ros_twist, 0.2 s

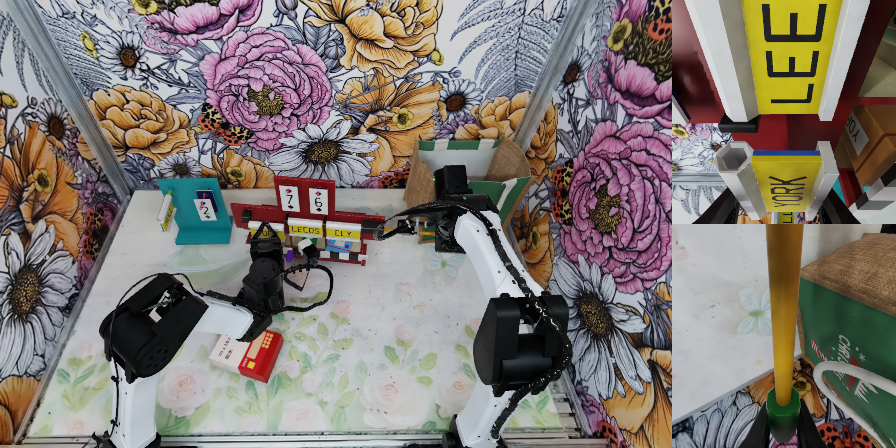R 430 -335 180, 47 -27 -84, 86 -11 51, 18. L 456 98 156, 99 14 0, 0 0 -100, 54. Camera -135 -58 885, 65 -1 -76, -1 -100 1

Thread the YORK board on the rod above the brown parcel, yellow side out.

right_twist: {linear: {x: 0.000, y: 0.000, z: 0.000}, angular: {x: 0.00, y: 0.00, z: 0.00}}
right_gripper: {position: 0.004}
left_twist: {linear: {x: 0.006, y: -0.004, z: 0.002}, angular: {x: 0.00, y: 0.00, z: 0.00}}
left_gripper: {position: 0.043}
